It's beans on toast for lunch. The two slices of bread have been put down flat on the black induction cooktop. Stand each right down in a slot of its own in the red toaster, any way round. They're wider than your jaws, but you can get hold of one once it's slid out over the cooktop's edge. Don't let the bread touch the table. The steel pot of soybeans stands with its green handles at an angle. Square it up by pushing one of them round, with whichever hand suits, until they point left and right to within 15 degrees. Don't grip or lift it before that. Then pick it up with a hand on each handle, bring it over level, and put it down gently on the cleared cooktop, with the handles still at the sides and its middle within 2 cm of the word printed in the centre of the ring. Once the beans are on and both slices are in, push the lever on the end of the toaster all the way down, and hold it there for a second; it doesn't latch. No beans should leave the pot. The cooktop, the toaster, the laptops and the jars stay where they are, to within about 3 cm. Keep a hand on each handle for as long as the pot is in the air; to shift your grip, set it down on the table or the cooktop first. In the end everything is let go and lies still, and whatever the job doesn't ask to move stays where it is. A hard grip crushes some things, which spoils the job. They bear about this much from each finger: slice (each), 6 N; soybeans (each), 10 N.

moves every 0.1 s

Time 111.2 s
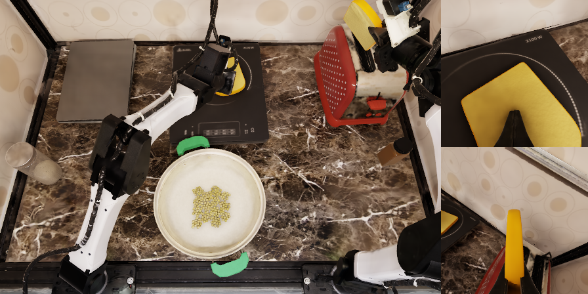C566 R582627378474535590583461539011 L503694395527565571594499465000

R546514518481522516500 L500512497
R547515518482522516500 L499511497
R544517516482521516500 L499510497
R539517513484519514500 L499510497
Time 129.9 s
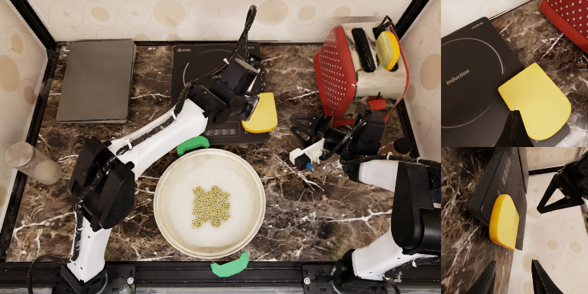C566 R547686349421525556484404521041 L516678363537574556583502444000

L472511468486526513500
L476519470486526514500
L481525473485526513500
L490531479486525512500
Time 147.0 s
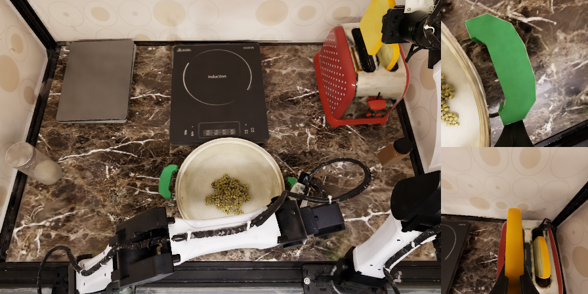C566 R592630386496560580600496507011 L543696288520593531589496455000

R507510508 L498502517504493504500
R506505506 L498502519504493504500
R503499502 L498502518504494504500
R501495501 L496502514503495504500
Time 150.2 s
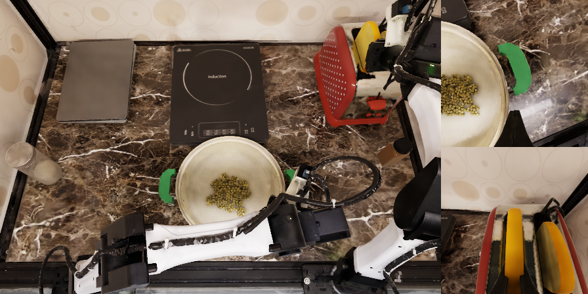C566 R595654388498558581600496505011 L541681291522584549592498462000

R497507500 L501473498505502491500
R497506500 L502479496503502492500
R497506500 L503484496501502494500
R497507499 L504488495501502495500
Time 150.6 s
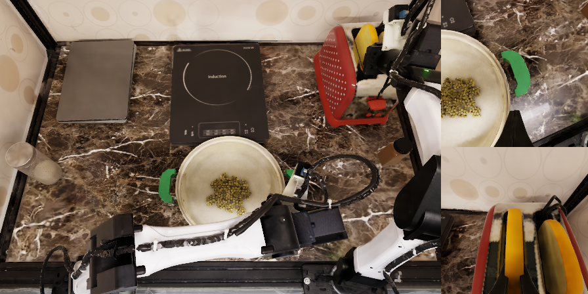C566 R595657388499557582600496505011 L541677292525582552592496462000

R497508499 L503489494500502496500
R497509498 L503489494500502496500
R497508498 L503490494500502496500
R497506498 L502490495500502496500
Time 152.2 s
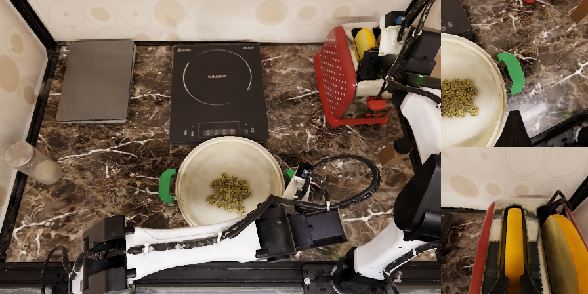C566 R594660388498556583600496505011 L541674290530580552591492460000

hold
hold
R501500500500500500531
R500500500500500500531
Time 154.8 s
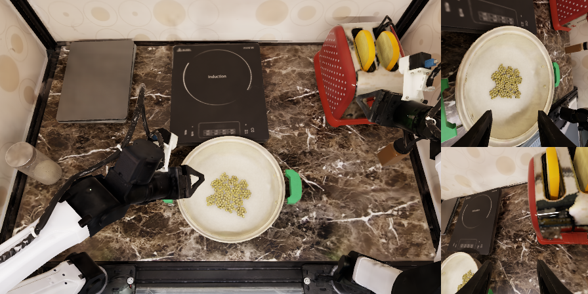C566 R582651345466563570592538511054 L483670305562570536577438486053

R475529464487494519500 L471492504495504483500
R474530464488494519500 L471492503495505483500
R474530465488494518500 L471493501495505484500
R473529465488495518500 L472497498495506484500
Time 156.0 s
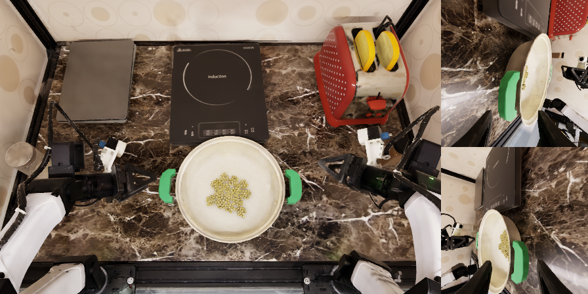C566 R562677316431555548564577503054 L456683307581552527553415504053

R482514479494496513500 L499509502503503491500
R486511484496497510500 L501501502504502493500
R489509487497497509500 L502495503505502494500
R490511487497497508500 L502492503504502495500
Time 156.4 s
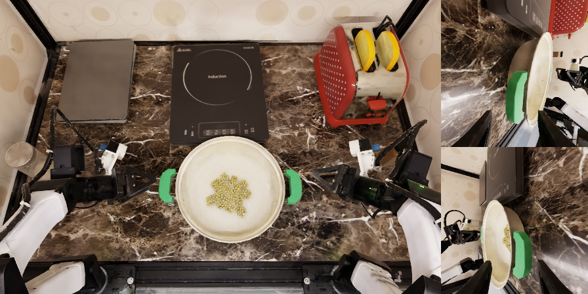C566 R558681311426551545557582501054 L455686307583549526550413503053

R491509488497497507500 L501493502503501496500
R492508489497497507500 L501494502502501496500
R492508490497498507500 L501494502502501496500
R493508490497498507500 L501495502502501496500
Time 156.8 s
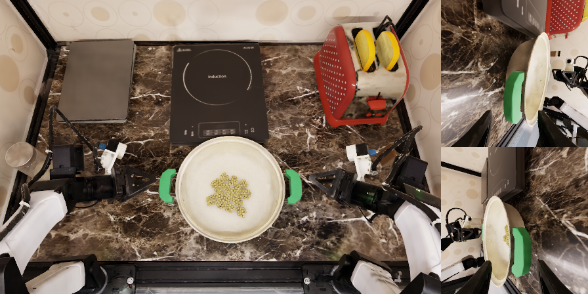C566 R557683309425549544555584502054 L455685308584547527548412501053

R492509490496498507500 L501496501
R493507491496498506500 L500498501
R494505493497498505500
R495503494497498505500
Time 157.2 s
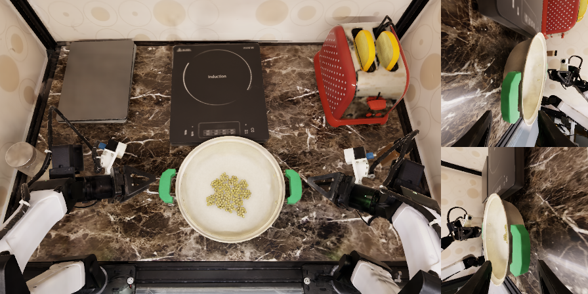C566 R556685308424548544554584502054 L455685308586544527546411500053

R495502494497498505500
R495502494496498505500
R495502494496499504500
R496502494496499504500
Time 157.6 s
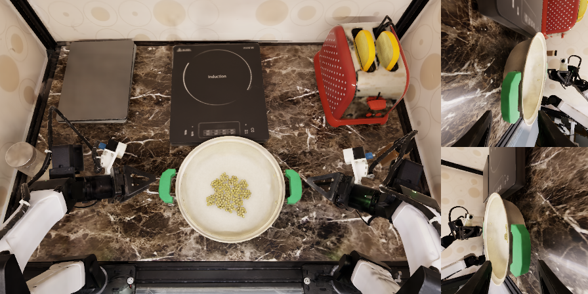C566 R556685308422547543552585502054 L455685308586544527546411500053

R497501495497499503500
R498501496
R499501498
hold
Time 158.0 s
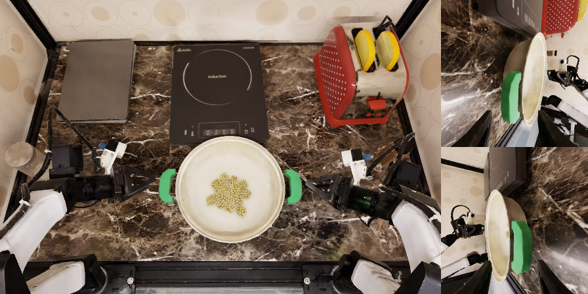C566 R555685307421546541550587500054 L455685308586544527546411500053

hold
hold
R496507502501502500500 L506505501501498501500
R491513504501503500500 L512511502502496501500
R487517506502504499500 L516516501502493501500
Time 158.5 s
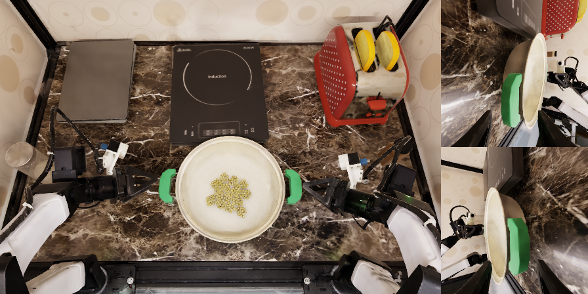C566 R553688305420545541548587498054 L457687307586544528546411500053

R489513511504504498500 L516516502503492501500
R496508516504505497500 L509508508504492501500
R499505517504506496500 L507503511505491501500
R499504516504506496500 L507502511505492501500
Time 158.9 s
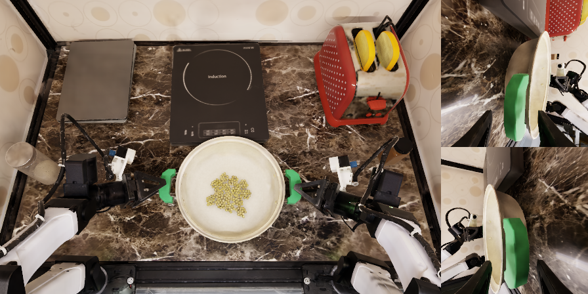C566 R549692306420544542547588499054 L461690307584543532546411500053

R497505513504506496500 L508504506504493501500
R500503513504506496500 L505503506503493501500
R501502513504506496500 L504502505503493501500
R500501514504505496500 L505502505503493501500
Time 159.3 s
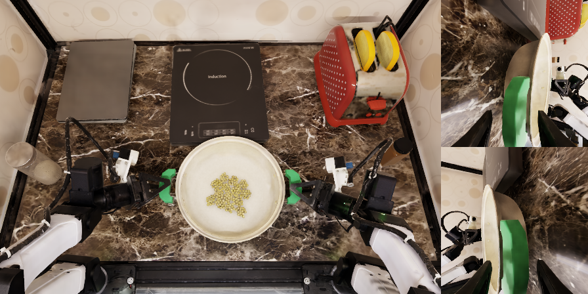C566 R547693306421544543547588498054 L464692307583543536546411500053

R498502512504505496500 L506503503503494501500
R498502512504505496500 L505503503503494501500
R501500512504505496494 L502501504503494501494
R504498513504505497494 L501501505502495501494
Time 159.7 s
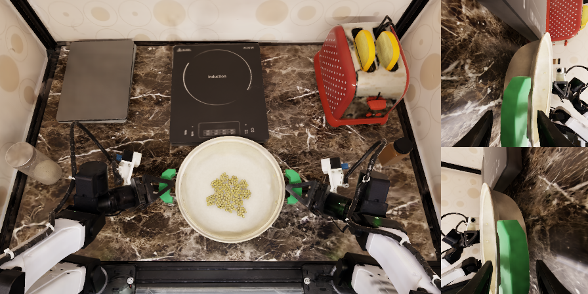C566 R545695307422544544548588497050 L465692307582543538546411500050

R505497512505505497488 L500500505502496501488
R505498510504504497488 L500500503502497500488
R504499509504504496488 L499501502501497500488
R504498509504503496488 L500501501501497501488
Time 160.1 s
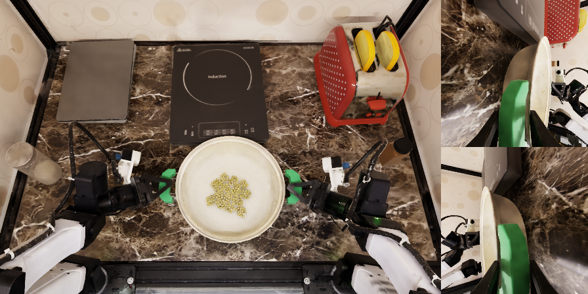C566 R545694308423544546548587498032 L465692308581542540546411500033

R504498508503503497488 L500502500500498501488
R503499505502502498488 L500501500500499501488
R502499504502501499488 L499499501501499500488
R502499504502501499494 L499499500501499500494
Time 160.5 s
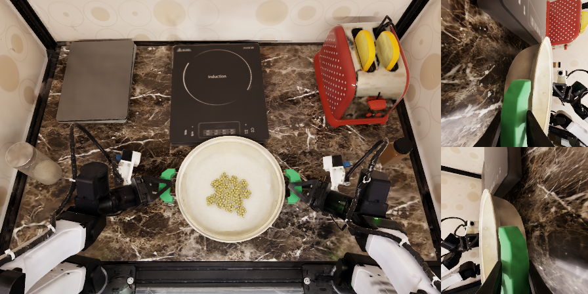C566 R545694308424544547549587498028 L465693308580543542547412501026

R502499504502501499494 L500499500500500500494
R502499503501501499494 L500500500500500500494
R502499503501501499504 L500500500500501500504
R501499503
R501499503
R501499502
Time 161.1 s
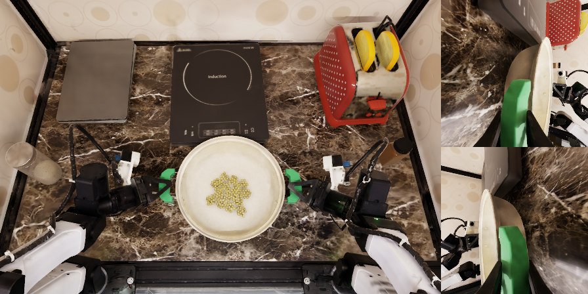C566 R545694309424544547549587498028 L465693308580543542547412501026

R501499502
R500499502
hold
hold
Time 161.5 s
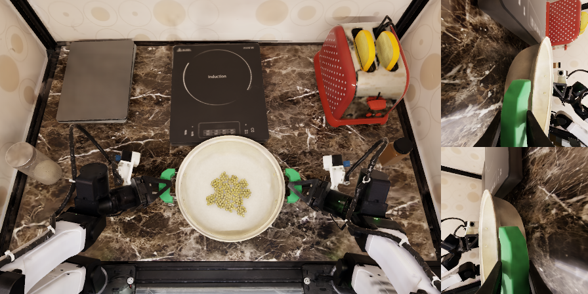C566 R545694309424544548550587499028 L465693308580543542547412500026

hold
hold
hold
hold
R500490499 L501490498
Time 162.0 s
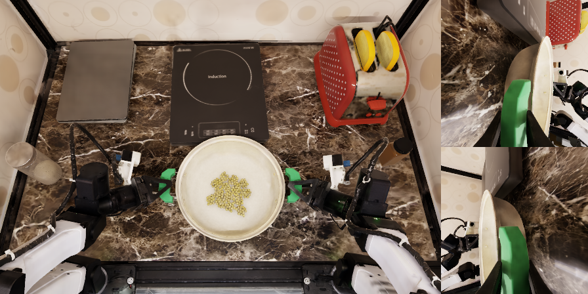C566 R545694309424544548550587499028 L465693308580543541547412500026

R500480498 L501480497
R500466498 L500465498
R501453501 L500452501
R501446505 L501445506
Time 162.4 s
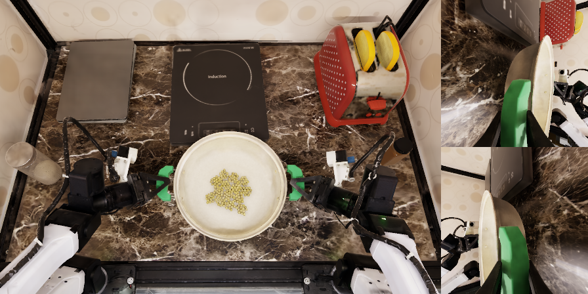C566 R545684309424544548550587500028 L465683307580543541548412500026

R500445505 L500445506
R499452515 L498451516
R497457524 L497455525
R496470535 L496467535
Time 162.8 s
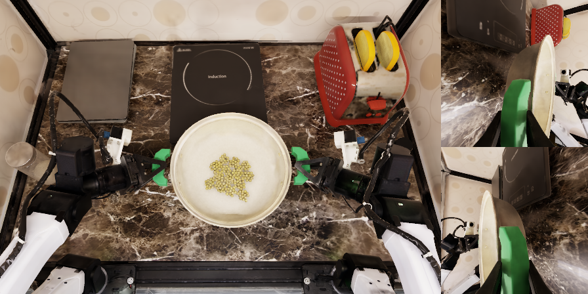C566 R545670316425545548551586499028 L465669314580545541549413501026

R496479541 L495477541
R496487539 L496484539502500498500
R496486542504500501500 L496483542505500497500
R495483546507500501500 L495480546508500497500
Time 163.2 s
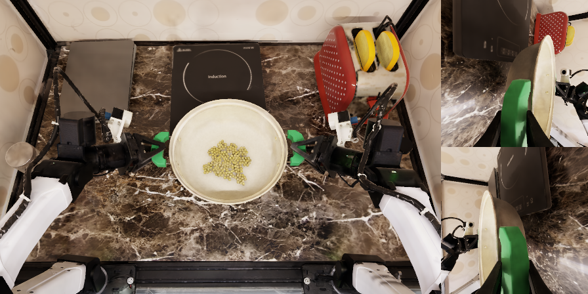C566 R543670327425548544551586493028 L464669325579548538549413507026

R495482548508500501500 L495479548509500497500
R495482550508500501500 L496478550509500497500
R496481551508499501500 L496477551509500497500
R496481550508499501500 L496478550509500497500
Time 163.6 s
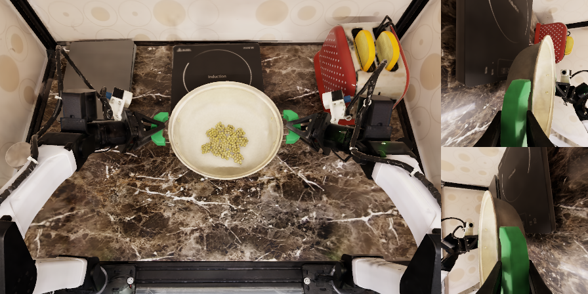C566 R542670341425548545551586493028 L462669339579548538549413507026

R495482549508499501500 L495479549509500497500
R494484548507499501500 L495480549509500497500
R495485546507499501500 L495480548508500497500
R495485547506499501500 L495480548508500497500
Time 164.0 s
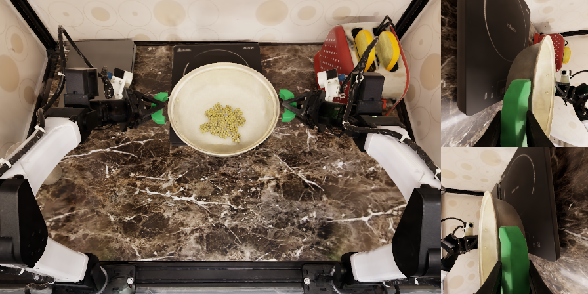C566 R541670356425547546551586495028 L461669353579547539549413506026

R495485546506499501500 L494480548507500497500
R494486545505499501500 L494481546506500497500
R494487545504499501500 L494482546506500497500
R494489545504499501500 L493483546505500498500
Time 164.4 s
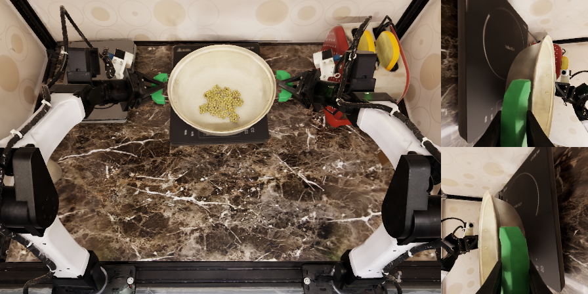C566 R540669371425547546551586497028 L460669368579546540549413504026

R495489541503499501500 L493484542505500498500
R495493540 L494487541504501497500
R495496539 L494490540503501497500
R496497531 L495490532503501497500
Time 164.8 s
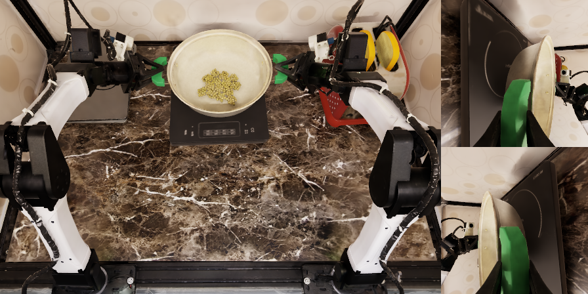C566 R538670384425546547551586497028 L458670382579546541549413503026

R496498526 L495492527503501497500
R496498521 L495492522503500497500
R496497522 L496491523504500497500
R497495516 L496488518504501497500
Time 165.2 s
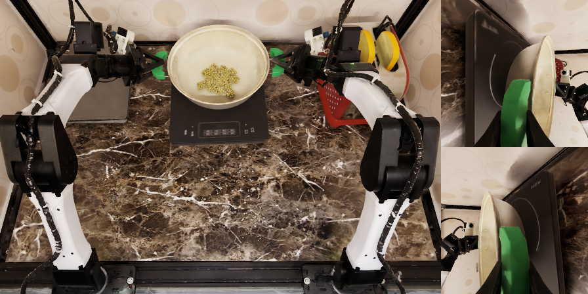C566 R537673391425546547551586497028 L457673389579546540549413504026

R498494513 L497488515504501497500
R498493512 L497486514504501497500
R498493513503499501500 L497486514505500497500
R497493512503499501500 L497486513505500497500
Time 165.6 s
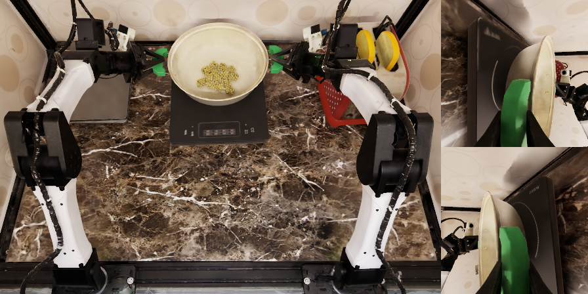C566 R537675395425547547551586496028 L457674392579546540549413505026

R497494510502499501500 L497487512505501497500
R498493511503499501500 L497486513505501497500
R498493511503499501500 L498485514505501497500
R498492509503499501500 L497485511505501498500
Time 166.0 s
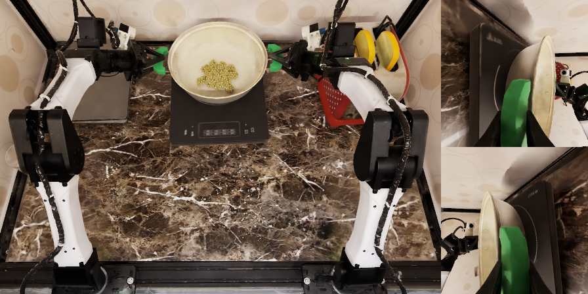C566 R537676397425547547551586496028 L457676395579546540549413505026

R498491506502499501500 L497483508505500498500
R498490504502498501500 L497482505505500497500
R499489503503498501500 L498482505505500497500
R498489503503498501500 L498482505505501497500
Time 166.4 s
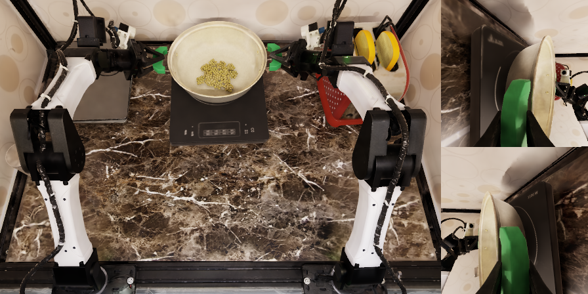C566 R536676398425547547551586496028 L457676395579546540549413505026

R498489502503498501500 L499482505505501498500
R498490502503499501500 L499482504505501498500
R499493501 L499485503504501498500
R499498499 L500490501503501498500
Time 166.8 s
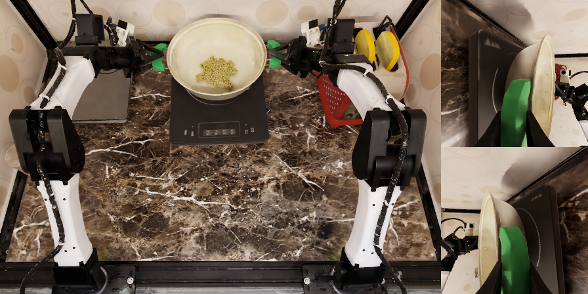C566 R536674399425546547551586498028 L456674396579545541548412503026

R499498499 L500490501503501498500
R500498499 L500491501503501498500
L501492501
L501493502
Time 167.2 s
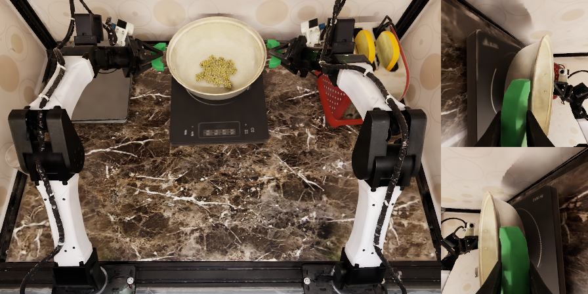C566 R536674399425545548551586499028 L456673396580544541547412503026

L501494501
R500500498 L501494501
R500501497 L501495501
R500501497 L501495500
R500501497 L501496500
R500501497 L501496500
R500501497 L501496500
R500502497 L500496500
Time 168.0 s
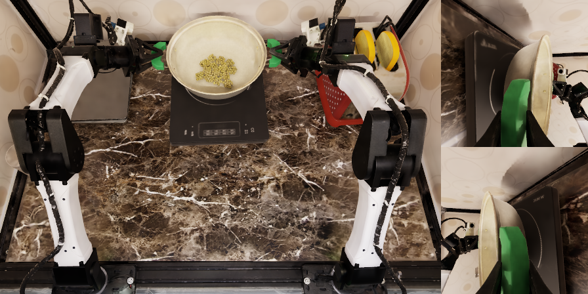C566 R536674399424544548550586499028 L456672396581543541546411502026

R500501498 L500497500
R500500498 L500497501
L500497501
L500497501
L500497501
L500497500
L500497501
L500498500
L500497501
R499505499 L500503501
R499511499 L500509501
R499517499 L500515501
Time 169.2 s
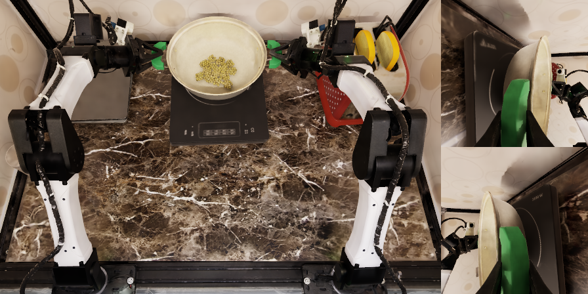C566 R536675399424545547550587498028 L456673396581543541546411501025

R499521500 L500520501
R499517501 L500518501
R499516502 L500517502
R499517503 L499518502
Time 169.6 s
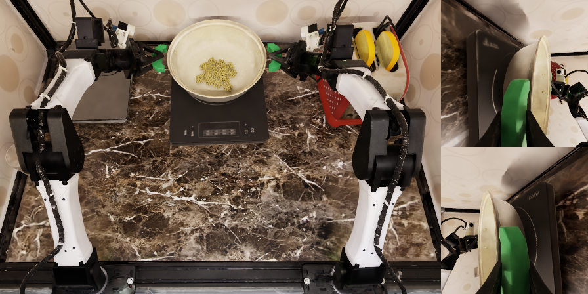C566 R536677398424544548550587498028 L456675396581542541546411500025

R499517503 L499518501
R499519502 L499520501
R499521503 L499521501
R499522503 L499522501
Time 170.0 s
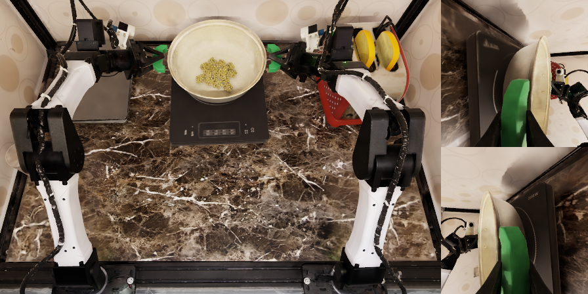C566 R536678398424544548550587499028 L456676396581541541546411499025

R499524502 L499525500
R499526502 L499527500497499501500
R498527502 L499528500497499501500
R498525503 L499526500497499501500
